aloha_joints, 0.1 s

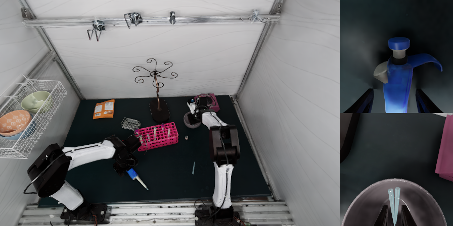R joints 7 124 92 -22 -11 -14, 538 -206 57, 54 25 -80, 42 -91 0, 21. L joints -39 94 54 -50 0 -86, 201 137 21, -2 -1 -100, 72 -69 -1, 64. Camera -112 -110 876, 64 5 -77, 6 -100 -1
[-0.685, 1.646, 0.935, -0.876, 0.006, -1.496, 0.70, 0.120, 2.164, 1.602, -0.389, -0.188, -0.238, 0.23]

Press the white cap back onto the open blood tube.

[-0.690, 1.569, 1.086, -1.083, -0.008, -1.482, 0.66, 0.105, 2.050, 1.613, -0.449, -0.222, -0.257, 0.25]
